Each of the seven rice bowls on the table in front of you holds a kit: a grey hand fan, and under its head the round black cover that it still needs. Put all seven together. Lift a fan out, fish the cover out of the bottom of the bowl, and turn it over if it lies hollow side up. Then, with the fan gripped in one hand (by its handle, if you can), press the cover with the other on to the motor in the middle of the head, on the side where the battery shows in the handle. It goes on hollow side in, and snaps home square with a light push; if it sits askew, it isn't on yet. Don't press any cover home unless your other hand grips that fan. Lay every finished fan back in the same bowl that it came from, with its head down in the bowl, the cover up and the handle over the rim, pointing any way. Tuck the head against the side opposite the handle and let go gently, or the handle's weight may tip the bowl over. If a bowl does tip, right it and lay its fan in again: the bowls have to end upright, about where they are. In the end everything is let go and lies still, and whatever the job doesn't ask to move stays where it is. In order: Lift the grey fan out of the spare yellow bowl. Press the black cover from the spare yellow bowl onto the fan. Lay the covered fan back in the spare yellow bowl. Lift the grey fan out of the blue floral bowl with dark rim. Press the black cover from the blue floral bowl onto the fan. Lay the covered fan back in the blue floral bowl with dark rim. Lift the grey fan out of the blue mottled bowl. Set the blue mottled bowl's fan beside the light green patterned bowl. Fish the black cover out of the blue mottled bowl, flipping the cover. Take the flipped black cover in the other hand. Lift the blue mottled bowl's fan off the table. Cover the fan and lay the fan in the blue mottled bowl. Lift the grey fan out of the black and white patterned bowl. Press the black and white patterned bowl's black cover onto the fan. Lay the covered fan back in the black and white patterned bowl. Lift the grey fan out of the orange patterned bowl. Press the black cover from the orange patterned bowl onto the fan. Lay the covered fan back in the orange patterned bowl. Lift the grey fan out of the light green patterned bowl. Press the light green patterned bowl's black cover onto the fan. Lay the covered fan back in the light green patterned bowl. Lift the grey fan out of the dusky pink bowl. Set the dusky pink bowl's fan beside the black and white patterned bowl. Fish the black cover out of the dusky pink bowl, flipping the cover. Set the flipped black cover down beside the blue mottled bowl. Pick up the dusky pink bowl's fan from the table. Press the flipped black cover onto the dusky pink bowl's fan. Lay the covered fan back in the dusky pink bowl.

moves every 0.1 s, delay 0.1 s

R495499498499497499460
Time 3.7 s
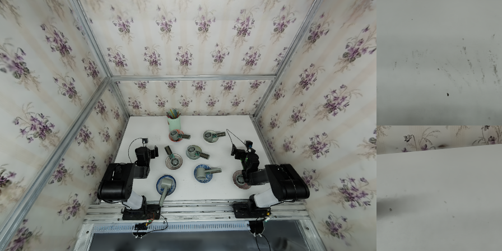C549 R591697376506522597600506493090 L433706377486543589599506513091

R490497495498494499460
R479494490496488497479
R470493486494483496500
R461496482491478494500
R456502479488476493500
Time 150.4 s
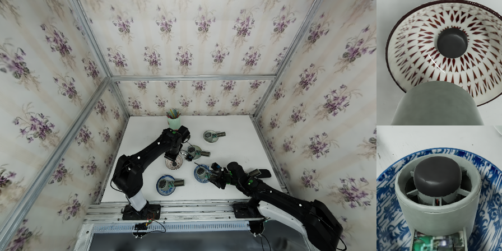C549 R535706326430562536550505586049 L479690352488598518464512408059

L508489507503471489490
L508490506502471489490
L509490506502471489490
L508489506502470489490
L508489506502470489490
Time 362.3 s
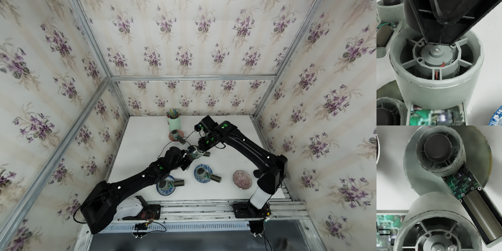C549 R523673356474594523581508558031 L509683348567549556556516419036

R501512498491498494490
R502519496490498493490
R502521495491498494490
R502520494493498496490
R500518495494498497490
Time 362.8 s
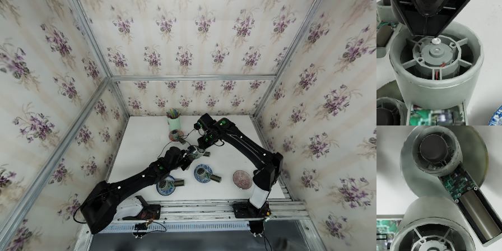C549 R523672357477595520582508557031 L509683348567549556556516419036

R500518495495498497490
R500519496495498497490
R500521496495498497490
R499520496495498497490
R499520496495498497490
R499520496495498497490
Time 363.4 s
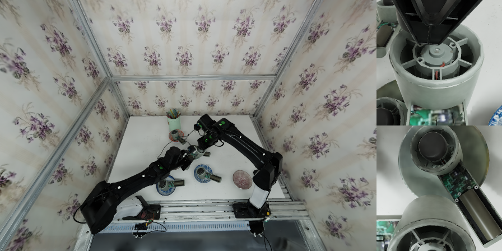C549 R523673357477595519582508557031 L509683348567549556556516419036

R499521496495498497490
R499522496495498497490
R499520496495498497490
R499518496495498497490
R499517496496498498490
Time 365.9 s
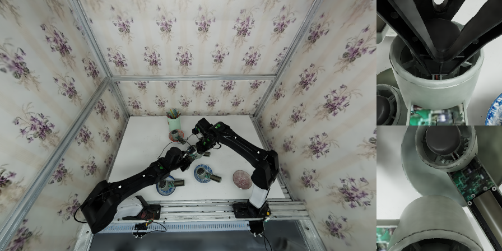C549 R521683356477596513580512559031 L508686348564554555556515419036

R503516503502502498490 L504487504504500496490
R504513503503502497490 L505484504505500495490
R505510503503502497490 L506482505505501494490
R506510503502502496490 L506482505505501494490
R506509503501502496490 L507482504505501494490
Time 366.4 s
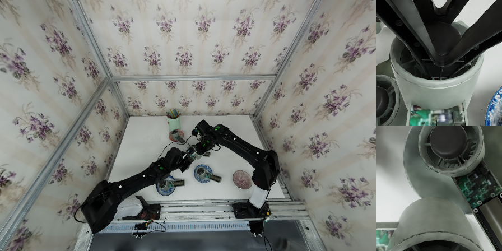C549 R520685356475596513579513560031 L507688347563555555557515419036

R507504503501502496490 L508483503505502494490
R507499503501502496490 L507483503505501494490
R508493503501502496490 L506483504505501495490
R507488502501502496490 L506484503505501495490
R506490501500501497490 L504487503503501496490
R504492500 L502492502
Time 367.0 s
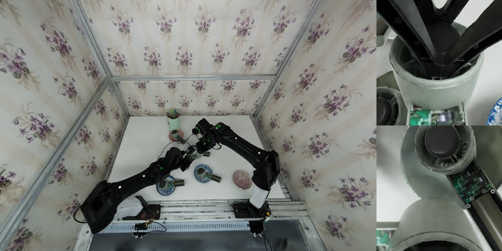C549 R521682356476596515580511559031 L508686348565552556557515419036

R503498500 L501497501
R501501500
R500504501
R500504501 L499502501
R500504501 L499502501
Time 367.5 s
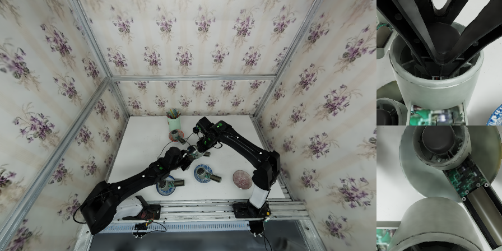C549 R522679356478596515580510559031 L509683348567549556556515419036

R499504501 L500502501
R500504501 L500502501
R500504501 L499502501
R500504501 L499502501
R500503501
R500502501
R501502501
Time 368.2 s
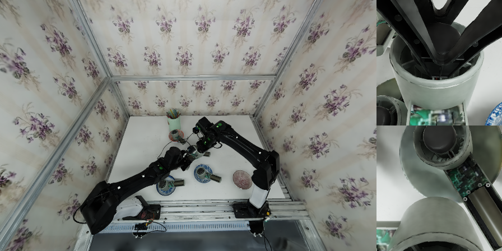C549 R522680356478596514580510559031 L509684348567550555556514419036

R501502501
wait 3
R501501501501501499514
R500501500501501499507
R501501500500501499505
R500499498 L499502500
R500498497 L499503500
R500498497 L499503500
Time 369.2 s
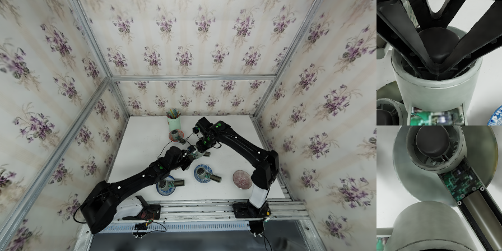C549 R522680357479596516581508558037 L509683348567549556556515419036

R500498497 L499502499
R501489497 L499503499
R503480497 L499502499
R508467498 L499503500
R513457497500501502500 L498505499
R513456496 L496511497497499503490
R524467501500505502500 L493519494495499506490
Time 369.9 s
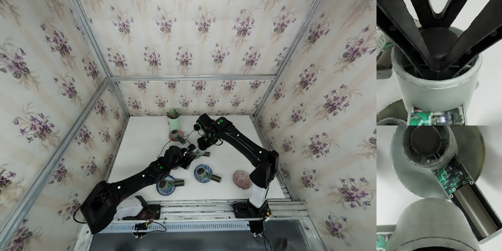C549 R525673358481597516582507556037 L511678350570542558557517419036

R533478507500508502500 L491525493493499507490
R541485513501511502500 L491526493493499508490
R529484509502508503500 L491525493493499507490
R527482507504507504500 L496525492493501507490
R528479508506508505500 L501521493494503506490
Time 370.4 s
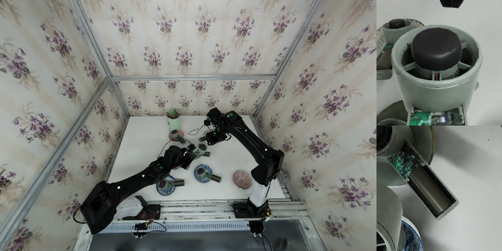C549 R538672362485598513589508544037 L511679349569544557556516419036

R536479512506510505500 L507515494495505505490
R527478511507508505500 L507511497497504504490
R525478512507507505500 L516510495497508504490
R526480511507507504500 L524507494497512503490
R534480515507510504500 L531505493497515503490
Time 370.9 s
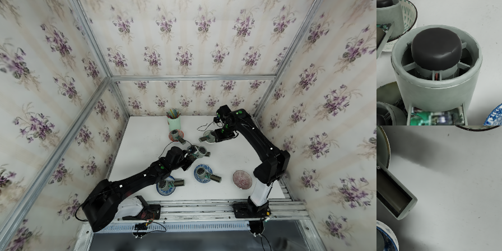C549 R550672367487598515595508531037 L512684348568550553553515417036

R526480511507507504500 L524502494498512502490
R526479511507507504500 L527503492498515502490
R527479512507507504500 L532505490497518503490
R528479513507507503500 L534507490497518503490
R531479516508509503500 L539508487496521503490
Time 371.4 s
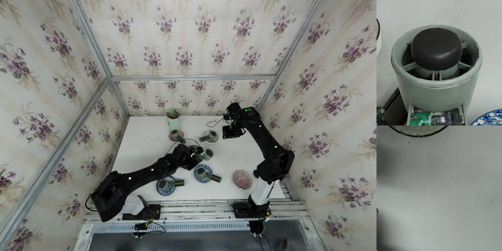C549 R561672372489598516598508519037 L520685346574553542542514410036

R529480517508508503500 L542509484496524504490
R519482513507505502500 L534508487496520503490
R516484513506504502500 L535509486496521503490
R516484512506504502500 L536511483495523504490
R511484510506503502500 L532510485495519504490
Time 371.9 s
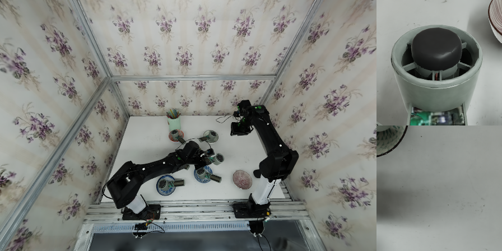C549 R575670377491598519600509504037 L536687343580556521518512402036

R509484509506502502500 L533511484495521504490
R507484508506501502500 L534513480494523505490
R504484507506500502500 L530512484494520504490
R501484505506499502500 L531515482494521505490
R499484504506499502500 L531517479493523506490
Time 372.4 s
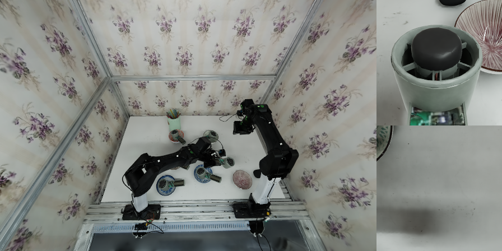C549 R579670379492598519600509500037 L550689340580559503496510401036

R498483504506499502500 L526515482493520505490
R498483504506498502500 L525516482493520505490
R498484504506498502500 L521517478492520506490
R498487503505499501500 L519515480492518505490
R499491501504499501500 L516516481492517505490
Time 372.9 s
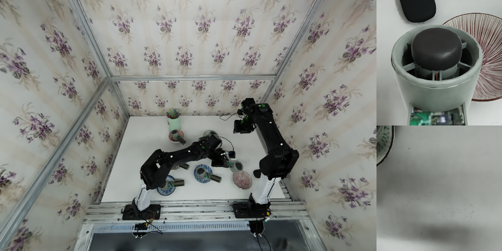C549 R579669380491597521600509500037 L563690338577562486476508403036

R499492500503499501500 L511516480492515505490
R499492500503499501500 L511515482492514505490
R499493500503500500500 L506515484492512505490
R500493500 L504514485492511504490
R500495500 L503514485492510504490
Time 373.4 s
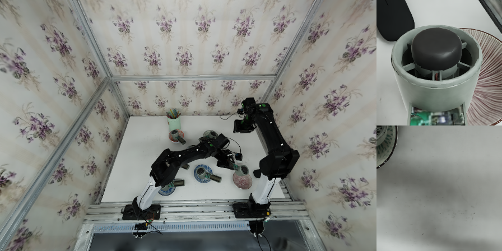C549 R579668380491597522600509501037 L569692335573563476464506407036

R501498501 L503514485492509504490
L504514485492509504490
L504514486492509504490
L504513486492509504490
L501513485492508504490
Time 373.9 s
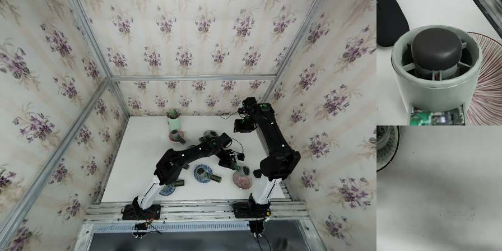C549 R579666380490597524600510501037 L573692335571564471458505409036

L497513486492507504490
L495513487492505504490
L496512488492505503490
L497511488492505503490
L497511488492505502490
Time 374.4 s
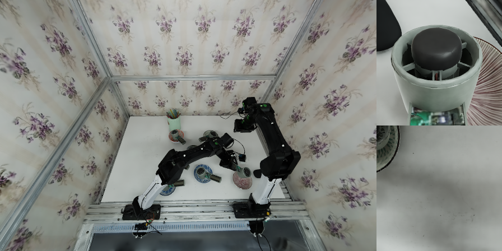C549 R579666380490596524600510501037 L573693333569565469456504410036

L497510490494504502490
L497507493495502502490
L498503495497501501490
L499501498
hold
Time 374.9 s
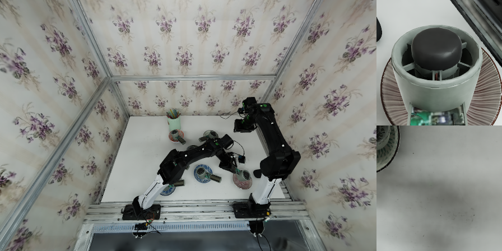C549 R579666380490596524600510501037 L573695331566564462452497412036

hold
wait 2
L503509497499500498490
L506516495499500496490
L506517495499500496490
L507512498499499495490
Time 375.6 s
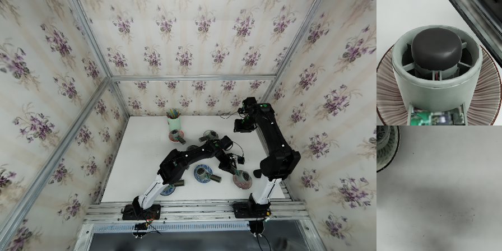C549 R579666380490596524600510501037 L572699330566563460452495412036

L510506499500499494490
L510506499500499494490
L508507499500499496490
L507507500500499496490
L506505501500499497490
